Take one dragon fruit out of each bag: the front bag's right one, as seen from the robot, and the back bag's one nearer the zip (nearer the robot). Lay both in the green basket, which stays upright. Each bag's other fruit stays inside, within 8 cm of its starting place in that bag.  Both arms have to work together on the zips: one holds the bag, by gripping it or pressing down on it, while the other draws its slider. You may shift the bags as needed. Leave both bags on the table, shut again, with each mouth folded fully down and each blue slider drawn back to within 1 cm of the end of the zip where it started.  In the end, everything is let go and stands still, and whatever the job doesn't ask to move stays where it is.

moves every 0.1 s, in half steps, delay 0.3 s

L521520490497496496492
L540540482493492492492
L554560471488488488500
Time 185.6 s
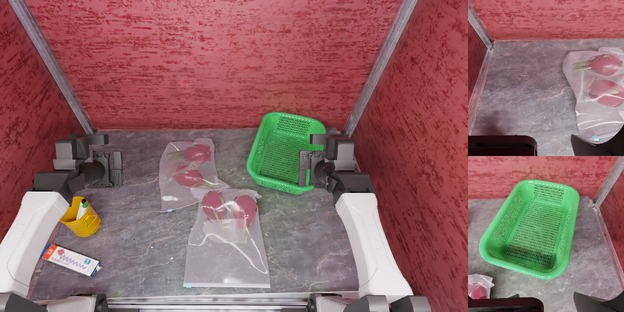C550 R562665365502567574600499499074 L408668366500568573600501500074

L556582463483484485494
L554588462481480484492
L553584461483478485500
L551582460483478485494
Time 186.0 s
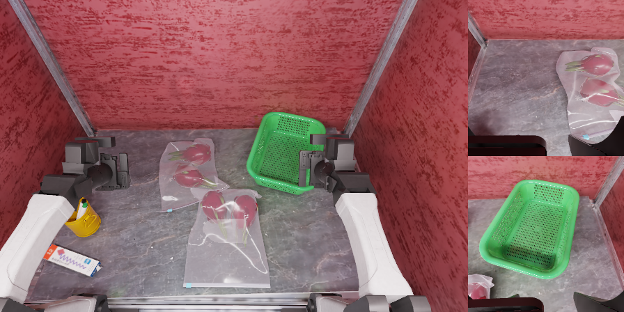C550 R562665365502567574600499499074 L415670365502568573600497500063

L551580460485476486491
L548580461484476488500
L551582460484476488494
L548584461482476487492
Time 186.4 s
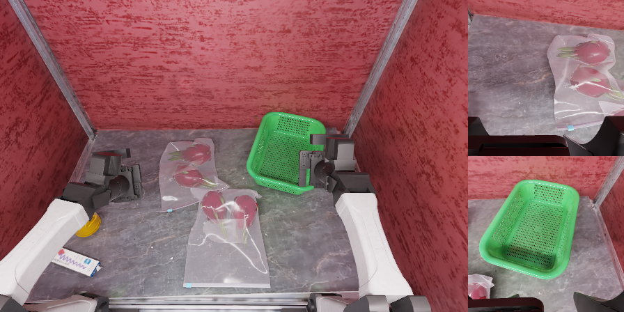C550 R562665365502567574600499499074 L426681360503573569599490506051

L545586464481478488500
L528574471481482493500
L520570472482484496491
L518566473484484497492
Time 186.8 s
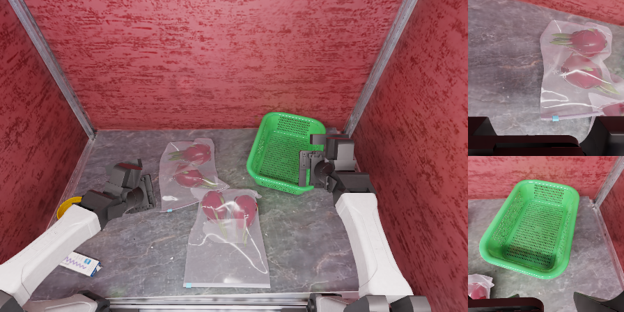C550 R562665365502567574600499499074 L437689355504575566597481515046

L519568471486488497500
L513566473485488499500
L508560475484490501500
L507556477486490502500
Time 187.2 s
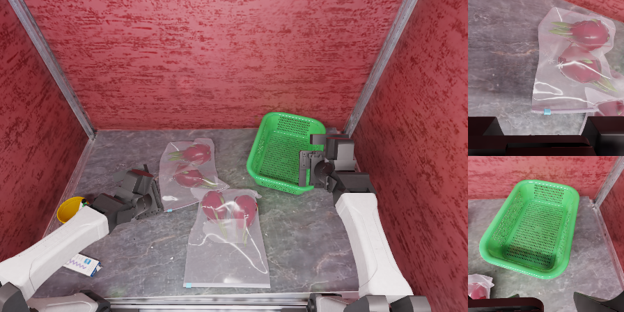C550 R562665365502567574600499499074 L441693354505577564595478520037

L504554478487492503500
L503554475487494503500
L501554476487494505500
L501554476487494505500
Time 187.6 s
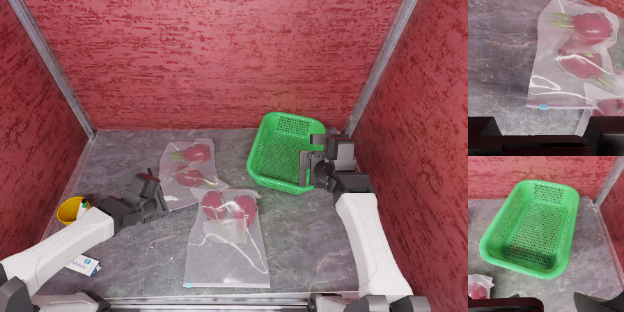C550 R562665365502567575600499499074 L444696353505578562594475523037

L497550479487494505500
L493546479488496505500
L491542482488496505500
L489542481488498505500
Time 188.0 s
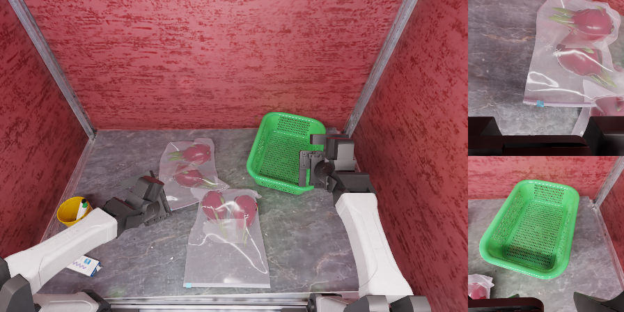C550 R562665365502567575600499499074 L446698352505578562593474525037

L489542481490498506500
L489542481489498508500
L492534485490498506500
L495518491494498504500
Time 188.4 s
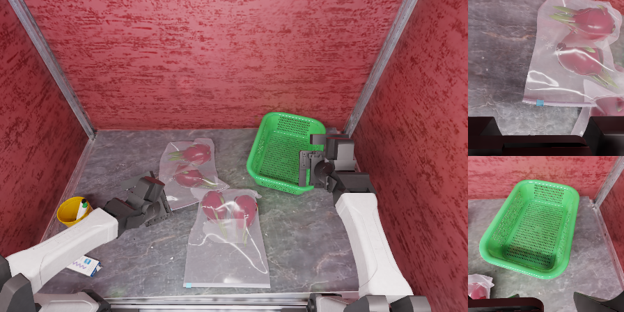C550 R562665365502567575600499499074 L446699351505579561593474526037

L498508495
L498504495
L497504496
L497502496
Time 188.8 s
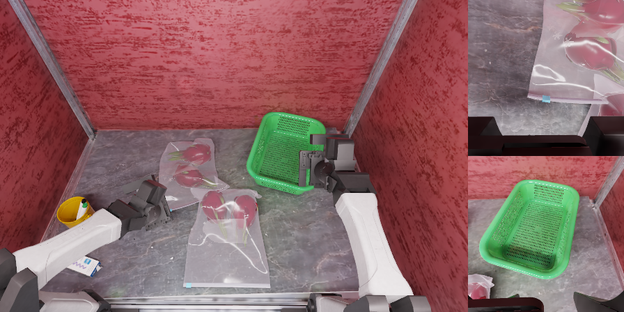C550 R562665365502567575600499499074 L446703350503581558593477528037

hold
hold
hold
hold
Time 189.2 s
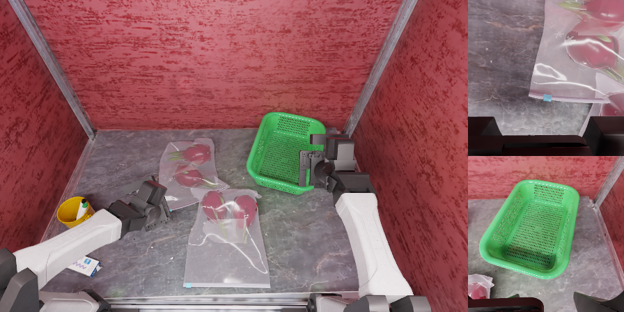C550 R562665365502567575600499499074 L445704349502582558593477528037

L500512527
L499524551500504500500
L500528563
L499512553503506499500
L507498548504506496500
L514492549508506493500
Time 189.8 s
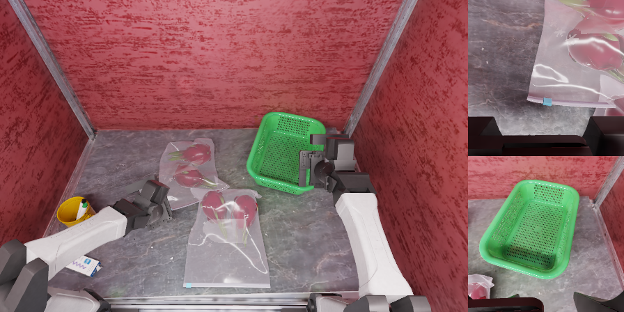C550 R562665365502567575600499499074 L445708352501583556593479529037

L513494551508506493500
L509492540505506494500
L509490536505504494500
L511486537507504495500
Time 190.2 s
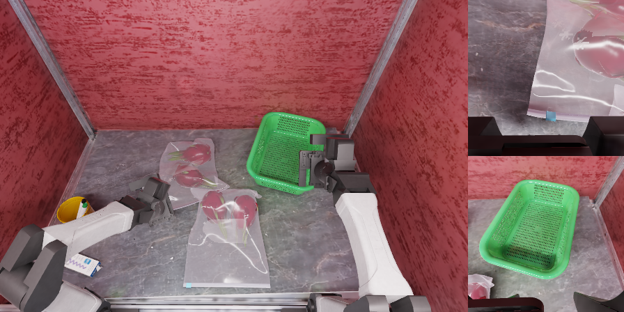C550 R562665365502567575600499499074 L444713357500583556594481529037

L512488539507504495500
L510488538507504495500
L510490538507504495500
L509488536508502493500
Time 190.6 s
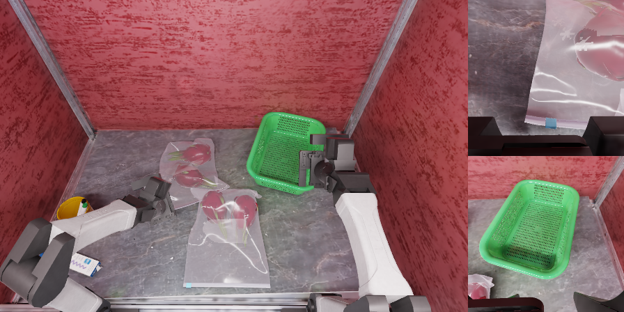C550 R562665365502567575600499499074 L444716359500583555594481528037

L508484533508502493500
L508480529505502494500
L507480526505504494500
L507480526505504494500
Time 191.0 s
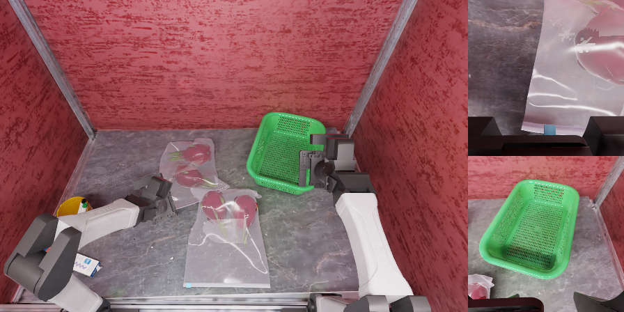C550 R562665365502567575600499499074 L445718361500583556594481528037

L508478524505504494500
L507482521504502496500
L507488512
L502496505
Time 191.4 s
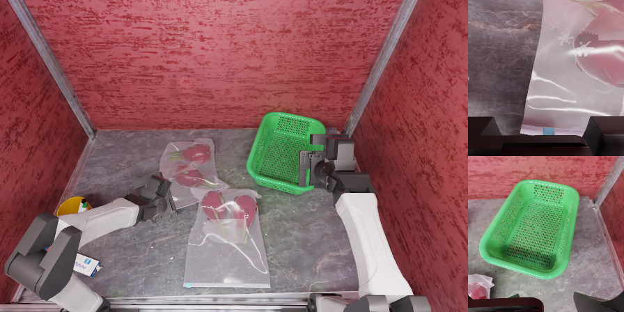C550 R562665365502567575600499499074 L445717362501583556594480527037

hold
hold
L499500502502500501463
L500500500502500501462
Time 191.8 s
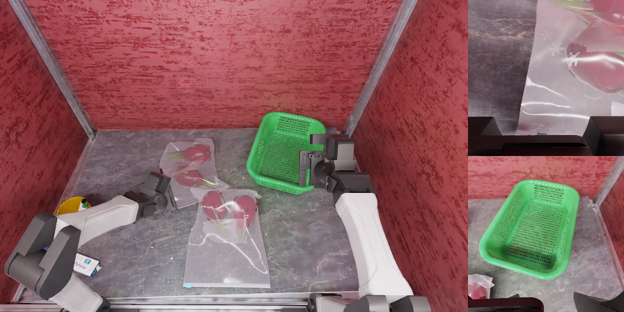C550 R562665365502567575600499499074 L446715364503582557594478526037

L500500500500500500478
L499500497500500500490
L499502497500500500490
L499500497500500500490
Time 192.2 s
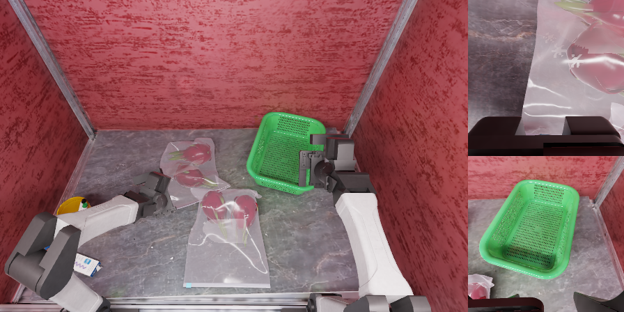C550 R562665365502567575600499499074 L446715364504582558594478526011

L499502497
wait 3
L488500525499506502490
L479500552499512502490
L469500572500518500490
L465498576502522501490
L453498564499530502490
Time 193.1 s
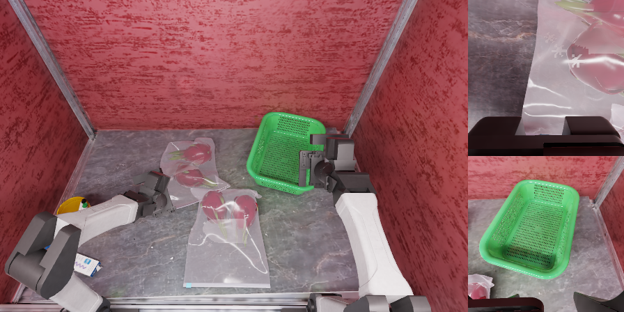C550 R562665365502567575600499499074 L445715366505582557594477525011

L447498554499536502490
R474504516502494501487 L448498541499536502490
R449508531502488501487 L455500532499534502490
R428514542502484501500 L461500525501532503490
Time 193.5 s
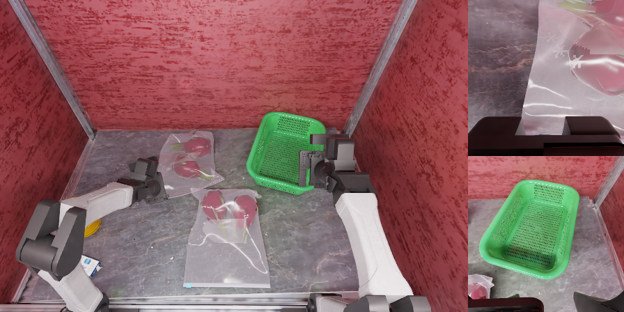C550 R562665365502567575600499499074 L438715378511582557596476517011

R444520533497490501500 L476502517499526502490
R446520533497492501485 L473500518499524502490
R442514541499490502487 L469500523499524502490
R427514549502486501500 L461500525499526502490
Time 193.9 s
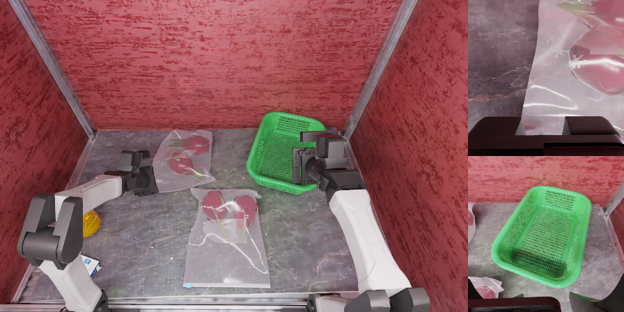C550 R555665369496564576600499507061 L429715383518581555597476504011

R445518535499490502500 L470500521499522502490
R446520533497492501485 L470500521502522501490
R439518539499490502487 L466500523502524501490
R422516549502486501500 L458502526502526501490
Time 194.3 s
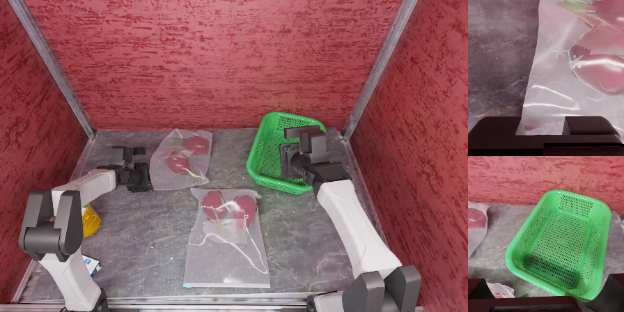C550 R545667375489563577599499514048 L423715387523582552597476494011

R443520534497490501500 L467500522502520501490
R443522534497490501486 L467500522502520501490
R438518541500490500488 L463502524499522502490
R421518548502486501500 L456502530501524503490
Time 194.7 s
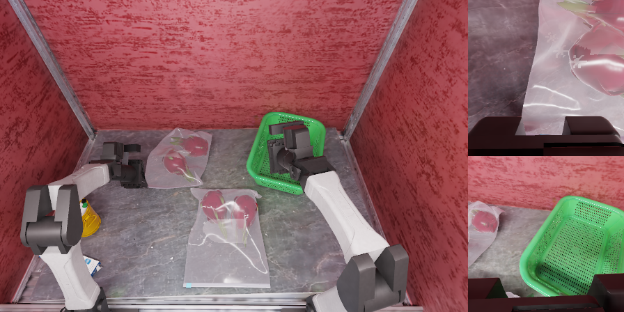C550 R535668381483562577598499522034 L417715390529582550596476485011

R439522533497488501500 L466502523504520502490
R440526531497488501487 L464502523504520502490
R434524534500486500489 L462502523501522503490
R415524541500482500500 L454502531502524501490
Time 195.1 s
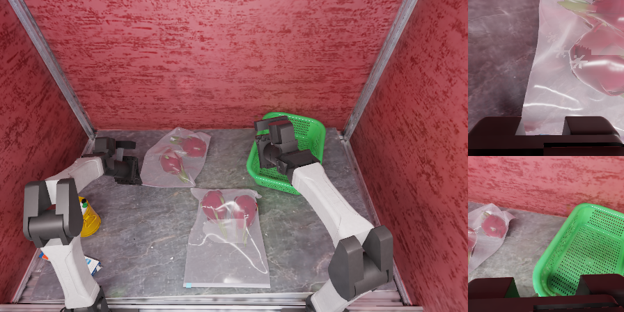C550 R525669387478560577596500528021 L411715393533582547594475476011

R433528527498486499500 L463502524504518502490
R434530525498486499492 L471502517504518502490
R429530527498486499493 L478502509502520501490
R412530535500482500500 L475502510502522501490
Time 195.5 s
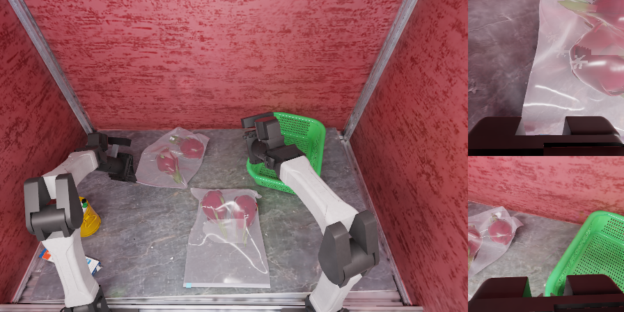C550 R514671393472559576594500535007 L404715397538582543591475466011

R430532524498484499500 L480502508502518501490
R432536520498486499500 L492502498504516502490
R427536522500486500500 L501502489504514502490
R409536526502484501500 L505502480500514500490
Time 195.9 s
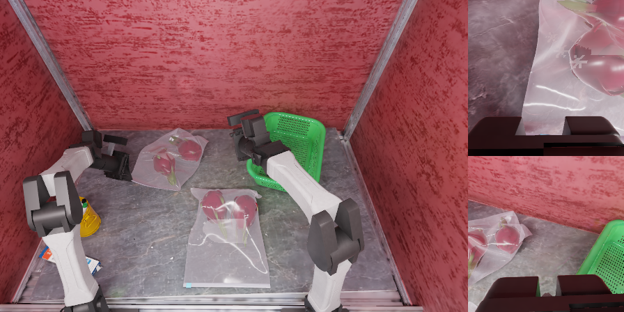C550 R505672398468557575592500539000 L401715398541582540588475460011

R429538514500486500500 L506504478498510499490
R429544512498486499500 L511502470498510499490
R425542517498486499500 L513502460498512499490
R410544520502486501500 L517500452497512501490
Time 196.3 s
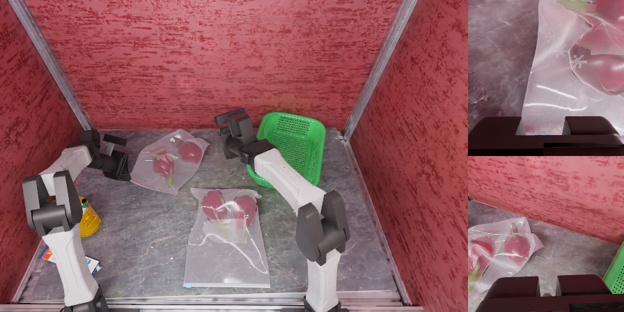C550 R494674402462555575589500545000 L401715397543581539586476455011

R426544510498486499500 L515498461497510501490
R427548508496486498500 L515498461499510502490
R423544516498488499500 L519500458499512502490
R413548518500486500500 L521498452497512501490
